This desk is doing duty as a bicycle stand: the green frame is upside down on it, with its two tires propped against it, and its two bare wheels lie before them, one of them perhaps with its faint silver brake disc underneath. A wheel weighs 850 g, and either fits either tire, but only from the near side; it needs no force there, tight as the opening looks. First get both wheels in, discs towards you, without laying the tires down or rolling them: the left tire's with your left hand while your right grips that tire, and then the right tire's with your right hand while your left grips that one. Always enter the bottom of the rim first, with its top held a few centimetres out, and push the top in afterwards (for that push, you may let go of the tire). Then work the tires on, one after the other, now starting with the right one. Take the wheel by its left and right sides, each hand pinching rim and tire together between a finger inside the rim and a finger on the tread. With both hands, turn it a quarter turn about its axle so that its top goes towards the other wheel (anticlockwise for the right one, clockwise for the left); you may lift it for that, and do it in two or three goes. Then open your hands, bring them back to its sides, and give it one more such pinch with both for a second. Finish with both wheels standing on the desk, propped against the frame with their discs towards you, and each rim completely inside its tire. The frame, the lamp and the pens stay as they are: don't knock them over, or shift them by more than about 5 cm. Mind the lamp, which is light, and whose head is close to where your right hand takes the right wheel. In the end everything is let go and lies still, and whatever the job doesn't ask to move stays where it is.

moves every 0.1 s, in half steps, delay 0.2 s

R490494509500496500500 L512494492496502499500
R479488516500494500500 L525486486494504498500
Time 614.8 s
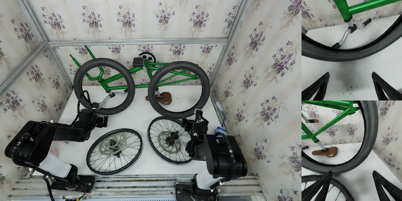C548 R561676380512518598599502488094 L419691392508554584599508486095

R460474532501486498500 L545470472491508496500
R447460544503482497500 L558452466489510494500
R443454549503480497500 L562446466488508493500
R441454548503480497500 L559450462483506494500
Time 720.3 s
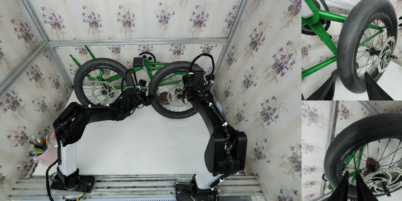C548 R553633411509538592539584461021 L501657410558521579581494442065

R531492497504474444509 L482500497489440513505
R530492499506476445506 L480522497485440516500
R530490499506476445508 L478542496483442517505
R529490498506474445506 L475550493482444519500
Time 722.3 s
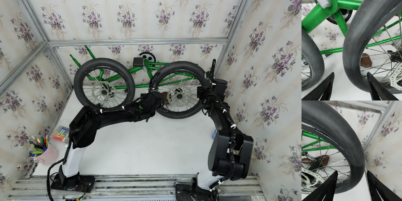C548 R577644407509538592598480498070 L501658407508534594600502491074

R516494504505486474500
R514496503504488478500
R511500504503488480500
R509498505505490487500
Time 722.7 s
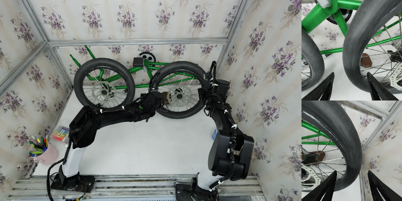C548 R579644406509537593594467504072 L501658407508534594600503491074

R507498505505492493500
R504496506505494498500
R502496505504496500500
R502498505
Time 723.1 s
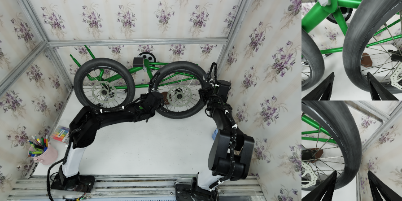C548 R580644406509536593592462506072 L501659407507534594600503491074

R502498505
R502498505
R502500505
R500504504
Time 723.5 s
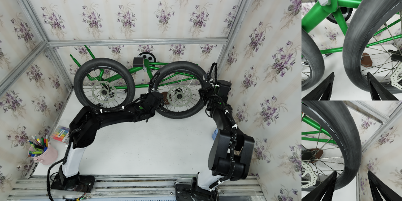C548 R580643406508535593592462507072 L501659407507534594600503491074

R501506503
R501506503
R502506501
hold
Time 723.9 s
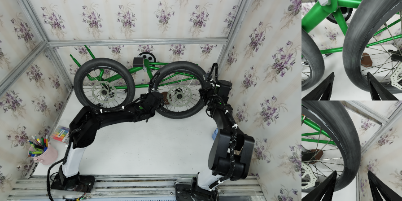C548 R580643407507534594592462507072 L501659407507534594600503491074

hold
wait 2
R502506511 L502504511
R504512523 L502508524
R506514534 L503512537
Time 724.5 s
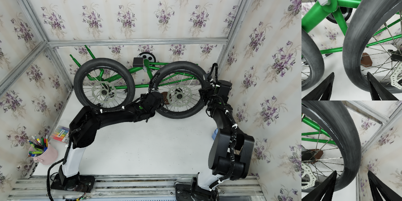C548 R580644407507534594592462507072 L501659407508534594600503491074

R506502541 L504510546
R506482536507502498500 L505498543
R504468525509502499500 L507484528
R503466514509502499500 L507478515505502498500
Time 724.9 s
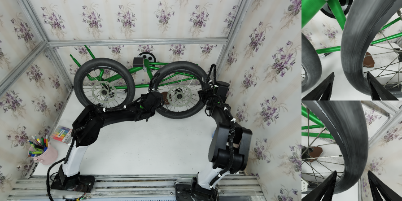C548 R582651412506538592593464509072 L501664412507536593600504491074

R503468510509502499500 L507476509505502498500
R501472509507502498500 L507478509
R499474508507502498500 L505478508
R499476508506502500500 L505480508
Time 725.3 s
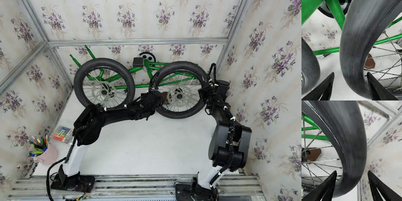C548 R582650412507537593593463508072 L501664412507536593599504491074

R502480511 L504484512
R501488513 L503494516
R500498517 L501504520
R497508518 L499510521
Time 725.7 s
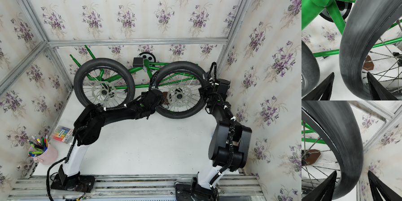C548 R582647414507535594592463507072 L502661414508534594600503490074

R497508518 L499512519
R496506518 L500508517
R496502518 L502506518
R496502518 L502504518
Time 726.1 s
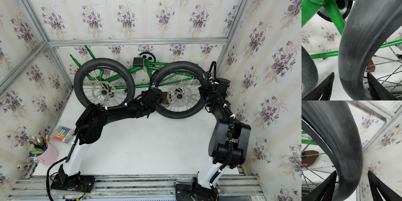C548 R583648416507535593593463507072 L502662417508534594600503491074

R493502512 L502504511
R493502508 L500504506
R492500504
R494500504
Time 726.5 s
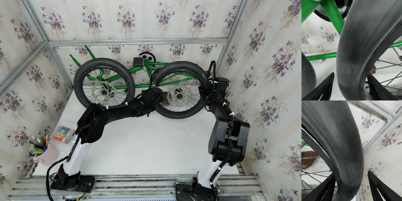C548 R583649418507535593593463507072 L502663418508534594600503491074

R495500502
R495500502
R495500502
hold
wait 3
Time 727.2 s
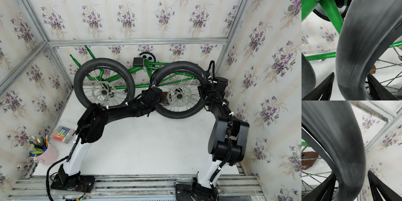C548 R582649418507535593593463507072 L502663418508534594599503490074

hold
R500500500500500500460 L500498500501500498460
R500500500500500500460 L502498501501500498460
R504498501501500496460 L500498500500498500460
R504500500499498491460 L500500500499500502460
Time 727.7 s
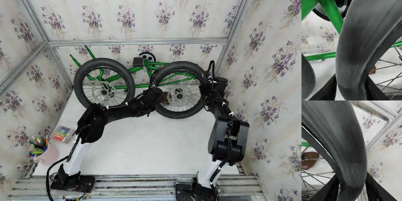C548 R582649418506535593594467506055 L502663419508534594600501491057

R504500500499498491460 L500500500499500502460
R502488494499498491490 L500490494
R500478487499498491490 L500478487500502504490
R500468483499498491490 L501468481
R500456477499498491490 L500458477
R500458477501498492490 L500458477
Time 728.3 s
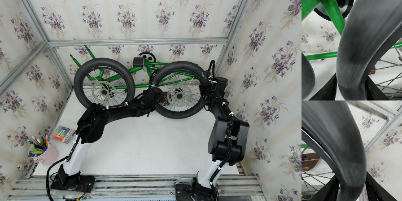C548 R582649418506535593594467506055 L502663419508534594600501491057

R498458478501498492490 L495458479
R497458480504498491490 L494458481
R497458480504498491490 L494460481
R499458480504498491490 L494460481
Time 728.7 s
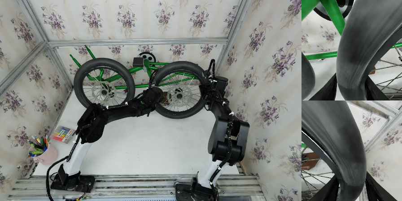C548 R582649418506537593594467507055 L502663419508535594600501491057

R500458478504498491490 L494458481
R498460482505498491490 L494460483
R497460490507496492490 L493460489
R495448502514494486490 L493464495507496498490
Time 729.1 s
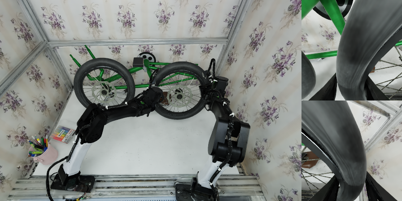C548 R582649416507541591595468507056 L502663417508537592600502490056

R492436510518492481490 L492468499509494493490
R485416518518488468490 L494484498510490480490
R478398524520484458490 L496496494510486467490
R467382530520480446490 L499512491510484457490
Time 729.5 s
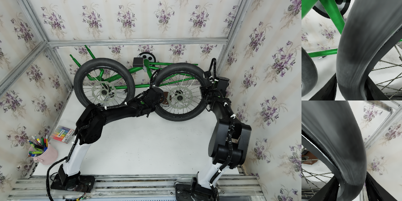C548 R582650414507544589594468508056 L502663415508539592600502490056

R460376534522478440490 L503520493513482449490
R453376534523476438490 L509526493511480447490
R449378534523474438490 L513528494512478445490
R445382533522474436490 L521530495512478445490
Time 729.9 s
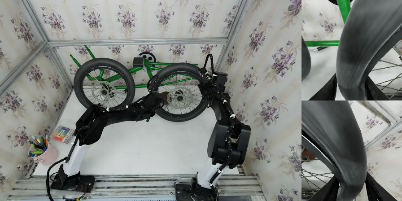C548 R578642416509544589586451515056 L503671411509538592599483497056

R439388533523472434490 L529540498514478441490
R437402532520474435490 L534546500513480443490
R438418528516476440490 L534546500511480449490
R441432525515478448490 L527536502510484457490
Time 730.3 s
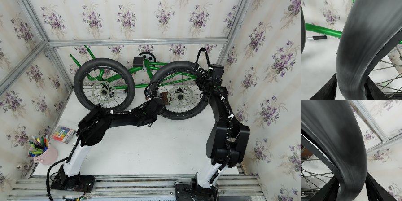C548 R572631419510538592571432520056 L506676408509535593592461506056

R444442524512478456490 L521528506510484463490
R450450524512480462490 L518520509509486469490
R453452523513482464490 L517514511510488474490
R457456522514482469490 L517510513509490476490
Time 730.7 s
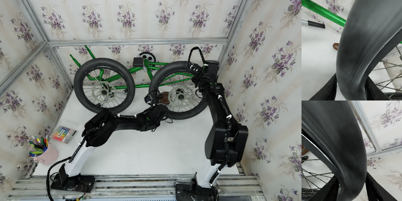C548 R567626419511536593557421524056 L510682405509533594584446511056

R459458523513484471490 L518510513510490478490
R466458523512484473490 L513504516509492482490
R464458523512484473490 L515502518509492482490
R463460525512484474490 L513502516509492482490
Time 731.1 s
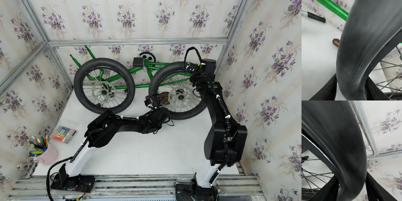C548 R564625420511535593550417526056 L512685404509533594579440513056

R466466523511486476490 L513504518508492484490
R470470523512486479490 L508504518509492488490
R474474522511488483490 L504502518508494490490
R476476523510488485490 L502500518509494493490
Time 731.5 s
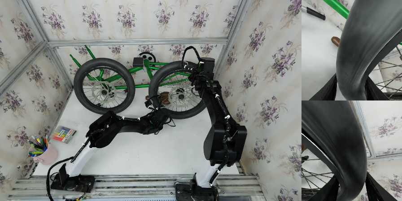C548 R562622420511534593545415526056 L513685404509532594576436514056

R476476523510488485490 L501500520509494493490
R476476523510488485490 L502500518509494493490
R479480522509490486490 L500498517507496494490
R485486518508492490490 L498498512
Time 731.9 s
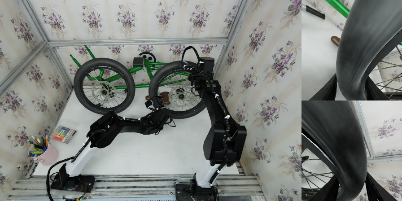C548 R561621420510533594543413526056 L514685405509530595574434514056

R493492512507494494490 L497498507
R499494508506496496490 L500498504
R503492503 L504496501
R506494502 L504496500
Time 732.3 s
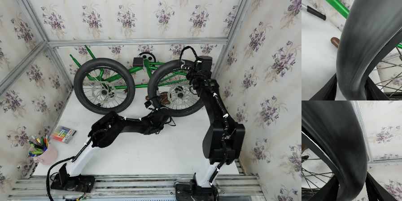C548 R559620422507531595539412526056 L513685406507528596572433514056

R506496502 L505498498
R506496502 L505500498
R506498500 L505500498
R506498500 L506500496
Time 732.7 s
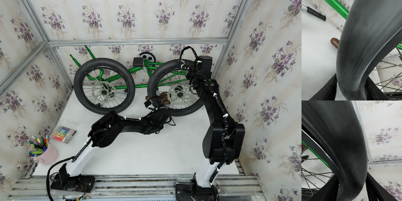C548 R558620423506530595539411525056 L513685407507528596572432514056

R506500500 L506500496
R506500500 L506500496
R506500500 L506502496
R506500500 L506502496
R504500500 L503502497
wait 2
R501508498 L501510498
R500516496500502500490 L498516499500502500490
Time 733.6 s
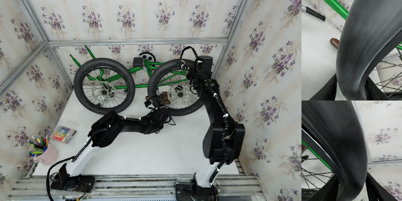C548 R559620423506529595539411525057 L513685407508528596573433514056

R500534489498504499490 L499534497
R500550483497506501490 L500552496501506498490
R500550489491506501490 L500552496499506497490
R499540497489506502490 L501540498496506499490
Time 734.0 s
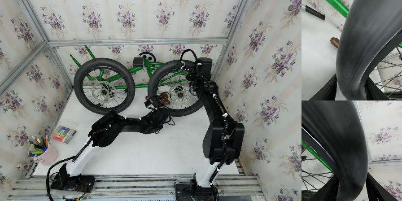C548 R560624423508528596539411523057 L513689407508529595574434514056

R498538512482506502490 L499534502490504498490
R498540527478504502490 L499534504485502499490
R498540529475504504490 L501534503484502498490
R497540525477504504490 L501534498485502499490
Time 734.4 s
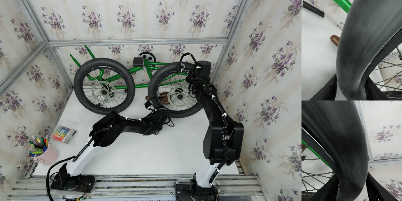C548 R560625424509528595538411523058 L513690408510530595574434513056

R496536509482504504490 L498534495488500498490
R497534503483504504490 L498534493490500498490
R496534500486504503490 L498532493492500499490
R496534500486504503490 L498532493492500499490
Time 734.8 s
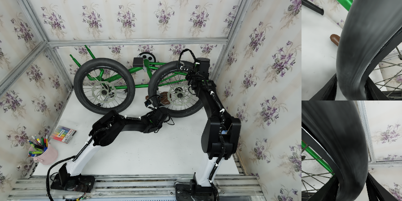C548 R560626427509531594538411526058 L513690409511533594574434514056

R496534499486504503518 L498532493492500499520
R496534499486504503518 L498532493492500499520
R498534499485504505516 L498530493494500498518
R504546495483508522500 L491530495495496496500
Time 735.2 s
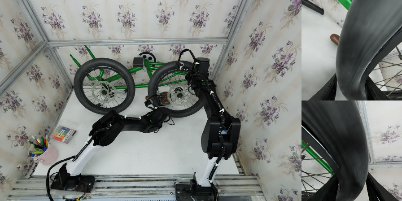C548 R559624428510530595530408526074 L514690409512534593575435514074

R507546494483510528500 L488528498496494494500
R505544491485510529500 L488526498495494496500
R500540483485510529500 L487524489496496499500
R498538476485508529500 L488518481
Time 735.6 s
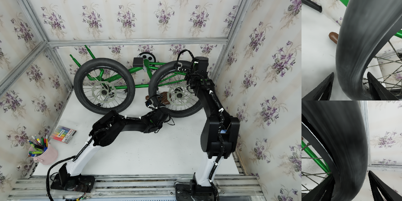C548 R559625429510530595527407526075 L515690408513534593573434514075

R494528453486506527500 L487504461
R493518433486506525500 L492488441
R497518418487508529500 L492468435498504512500
R504512416491510535500 L484450445500504517500
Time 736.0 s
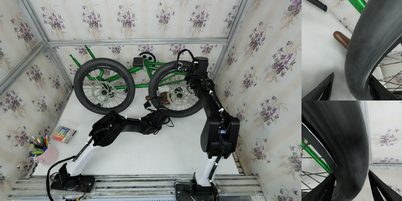C548 R559626426511532594530409528075 L513693405512535593572433516075

R518532430493514547500 L475418482507504526500
R525556445492516557500 L467394509511506532500
R538572456491518565500 L465386525514508542500
R539572463493518570500 L463390531514510548500
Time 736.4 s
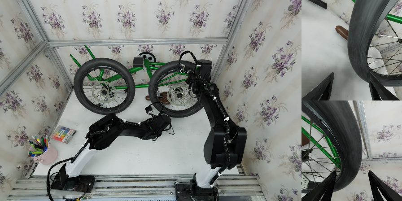C548 R562625417513533594540412525075 L513690396514539591581443512075

R533562463499518572500 L462394533513510552500
R529550464502518574500 L467392532513512552500
R527546463504518574500 L471382532513514550500
R527544463504518574500 L471376532513516550500
